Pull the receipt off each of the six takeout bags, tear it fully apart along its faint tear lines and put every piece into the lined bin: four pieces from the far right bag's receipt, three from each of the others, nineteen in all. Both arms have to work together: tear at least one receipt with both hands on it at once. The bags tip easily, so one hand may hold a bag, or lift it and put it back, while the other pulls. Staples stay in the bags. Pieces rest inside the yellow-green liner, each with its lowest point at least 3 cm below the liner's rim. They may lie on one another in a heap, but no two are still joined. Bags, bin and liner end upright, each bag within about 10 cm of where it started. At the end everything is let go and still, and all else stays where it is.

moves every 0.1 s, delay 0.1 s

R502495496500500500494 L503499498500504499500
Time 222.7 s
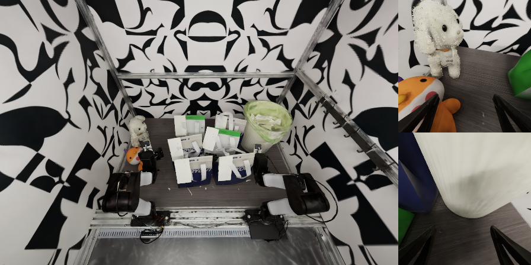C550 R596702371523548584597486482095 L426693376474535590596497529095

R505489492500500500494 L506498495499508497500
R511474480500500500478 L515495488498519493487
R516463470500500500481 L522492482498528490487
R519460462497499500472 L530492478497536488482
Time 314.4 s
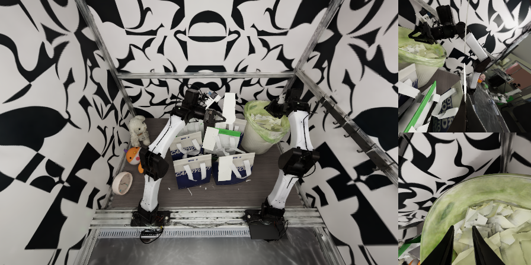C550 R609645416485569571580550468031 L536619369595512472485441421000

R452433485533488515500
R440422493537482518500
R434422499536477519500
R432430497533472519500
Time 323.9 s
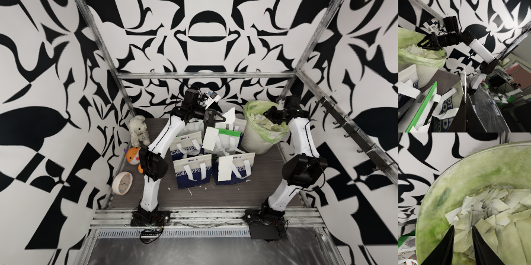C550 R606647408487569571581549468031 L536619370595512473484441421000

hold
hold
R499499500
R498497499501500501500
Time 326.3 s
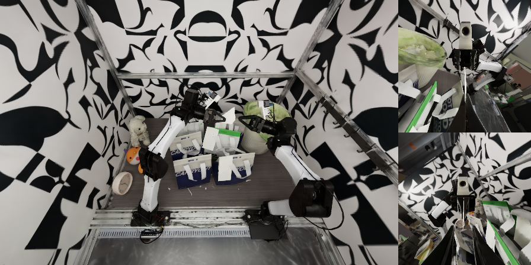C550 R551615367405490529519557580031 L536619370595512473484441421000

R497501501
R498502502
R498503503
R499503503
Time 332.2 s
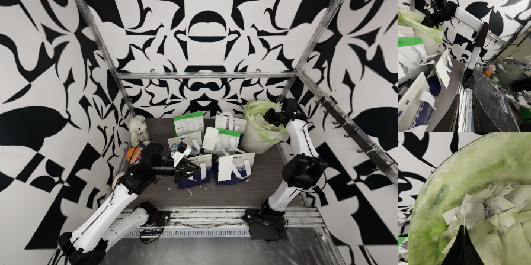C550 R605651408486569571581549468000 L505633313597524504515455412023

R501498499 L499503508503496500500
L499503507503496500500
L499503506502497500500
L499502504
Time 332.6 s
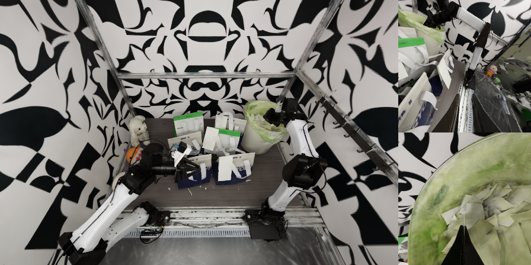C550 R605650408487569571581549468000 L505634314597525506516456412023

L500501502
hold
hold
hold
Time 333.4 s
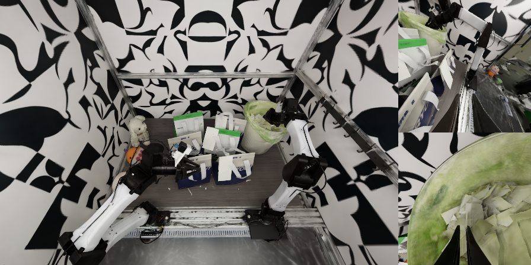C550 R606650408487569571581549467031 L505634315597525507518457412023

hold
hold
hold
R498498500
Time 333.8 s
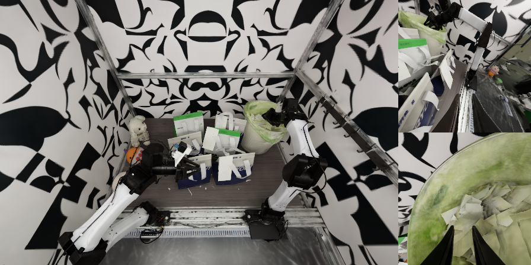C550 R606650408487569571581549467032 L505634315597525507518457412023

R497496499501500500500
R488482495504499502500
R479469490508499503500
R467448480513498506500
R454430472517496508500
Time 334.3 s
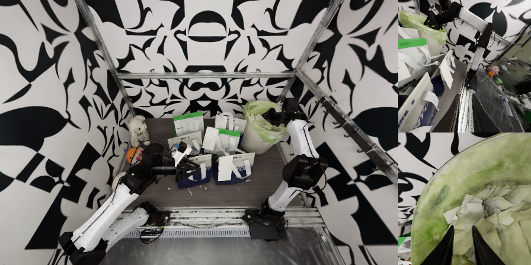C550 R604648407486568572580550468032 L505634315597525507518457412023

R451430466517492507500
R453441466515489505500
R459475468507483498500
R462504471501477491500
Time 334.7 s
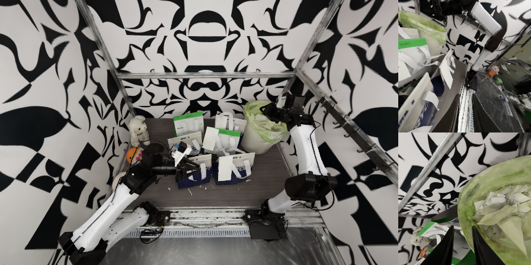C550 R589624396476552582581558487032 L505634315597525507518457412023

R465525470497470485500
R465534467495465481500
R464531461497462481500
R463528457499459481500
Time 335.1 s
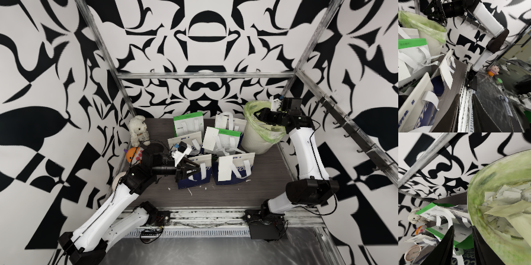C550 R580632389462560571589544510032 L505634315597525507518457412023

R463526453501457483500
R464524451503456485500
R464520448505456488500
R465518446506455490500
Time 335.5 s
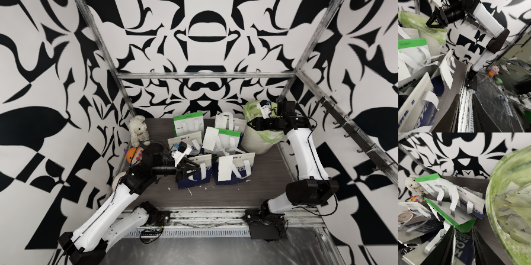C550 R572638379450566556586531541032 L505634315597525507518457412023

R465514444507455493500
R467511442508454496500
R467509440510454499505
R468506438511455502505
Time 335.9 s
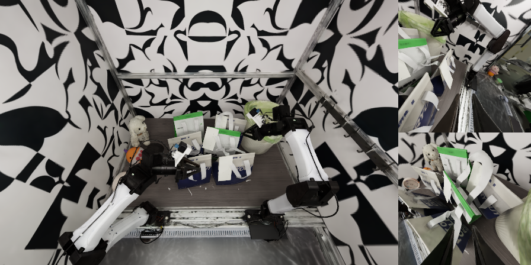C550 R563643365435568534560517578034 L505634315597525507517456412023

R469502437512455506500
R470497436513456509500
R474501442512461511500
R477507446511466511500
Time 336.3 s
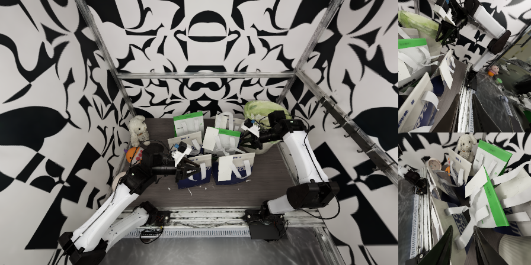C550 R557644353425564516527507596036 L505634315597525507517456412023

R483511459507476510500
R488512470504484508500
R492506480501491506500
R494501485500494505500
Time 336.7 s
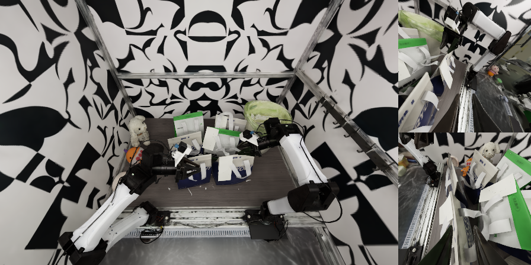C550 R553649344419559504504499600036 L505634315597525507517456412023

R494497487499496505500
R494497487498497504500
R495498487497498504500
R495498488496499504500
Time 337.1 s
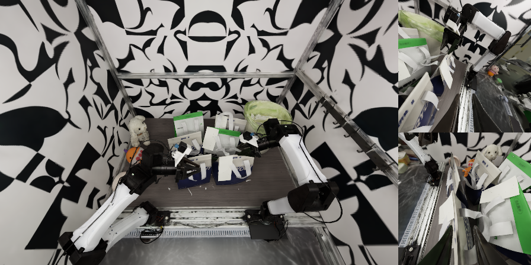C550 R553649343419558503501497600036 L505634315597525507517456412023

R496498489496499503500
R497498493497499502500
R498500495497500501500
R500501497
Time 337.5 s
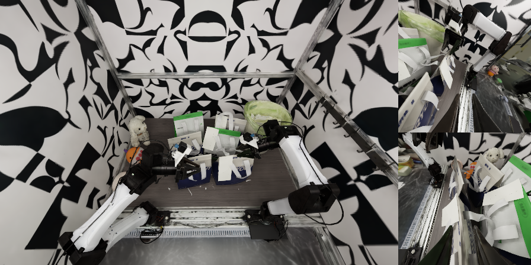C550 R552648341417556501500498600036 L505634315597525507517456412023

hold
hold
hold
hold
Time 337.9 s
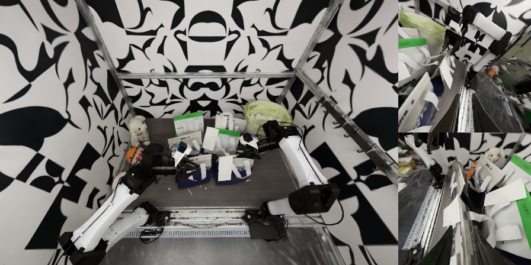C550 R551649340417556500500500600036 L505634315597525507517456412023

R500504501
R500507501
R501515501500498497500
R501520503501497494500
R501521504502496492500
R501523505503495491500
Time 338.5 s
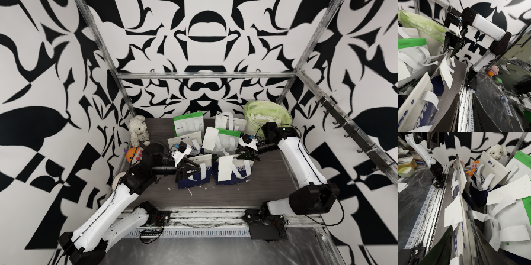C550 R551652339418557498499502600036 L505634315597525507517456412023

R502519506503496492500
R503516507502497494500
R503512507501499495464
R503511506501499496464
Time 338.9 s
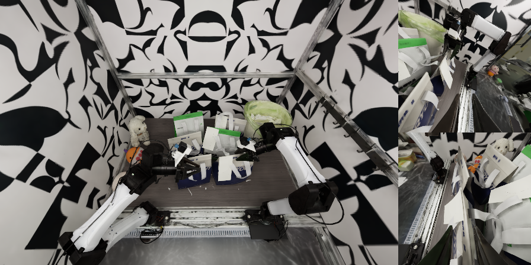C550 R551654339420560497496500600016 L505634315597525507517456412023

R503510506501499496484
R503509506501499497494
R502509506501499497495
R502509505501499497500
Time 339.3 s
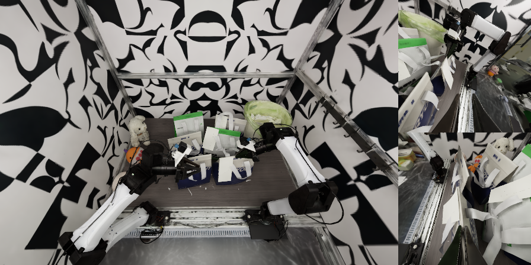C550 R551654339420560497496500600005 L505634315597525507517456412023

R503509505501499497496
R503509505501499497496
R502509505501499497496
R503504503502500497496
R503499500503500498496
R504487493507502499496
R504475485510503500496
R505462478513504501496 L504504500
R504454475514505503496 L508509501500501500500
R503452475513505504496 L520521500500503500500
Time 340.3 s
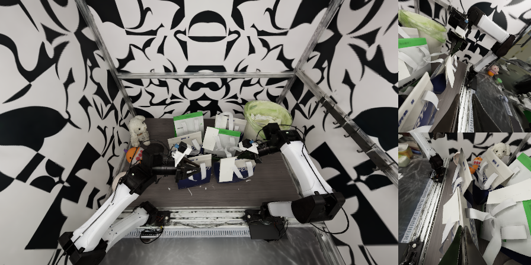C550 R552649335421561503497491600005 L505635314597525507517456412023

R502452477512505505496 L530529500500504500500
R501460482509505505496 L536534498500505499500
R500468487507504505496 L538536499500504498500
R500479493504503504496 L530524500502501496500
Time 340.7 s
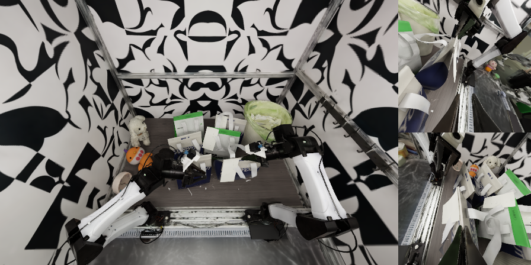C550 R553637326420558514501479598005 L515650311596529495510452413023

R499484498503502504496 L523511501503499495500
R499487500503501503496 L513494505505498494500
R499487500503501503496 L509489507505497494500
R499487500503501503496 L505492507503497496500
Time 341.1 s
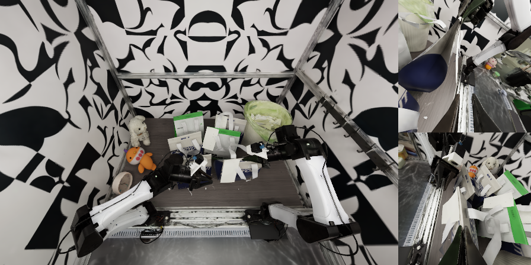C550 R553636326420558514502480598005 L519654310596527494508452413023

R499487501504501503496 L504495505502497498500
R499489501503500503496 L503497504
R499492500503500503496 L503498504
R498494500502500502496 L503498503
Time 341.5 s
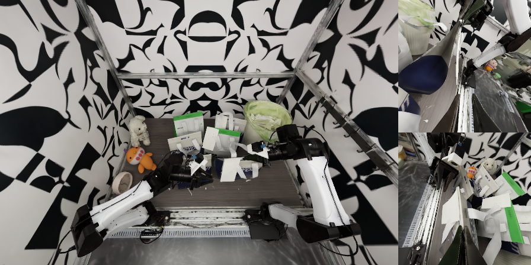C550 R553634326420557516504478598005 L520653311597525495508453412023

R498497500 L502499502
R499498500
hold
hold
